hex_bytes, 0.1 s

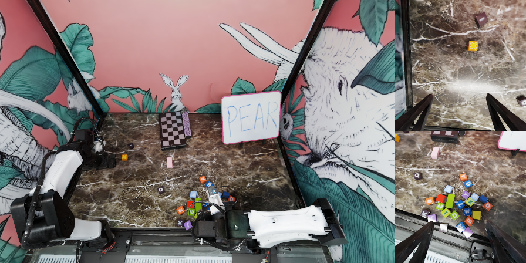R 63 744 209, -17 77 62, 96 -1 28, 93. L -436 768 410, -2 96 28, 99 0 10, 93. Camera 895, 0 78 62, 100 0 0

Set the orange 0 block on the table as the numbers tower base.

80080080080080080009D800800800800800800000
